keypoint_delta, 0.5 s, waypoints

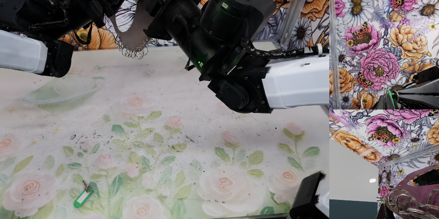R -31 127 437, -54 -35 77, -58 81 -4, 2. L -60 128 457, 90 -42 8, 11 4 -99, 3. Camera 512, -1 71 71, 100 2 0

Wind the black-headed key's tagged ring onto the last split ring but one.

R497514503505514510511507510 L504515507501505509503508500
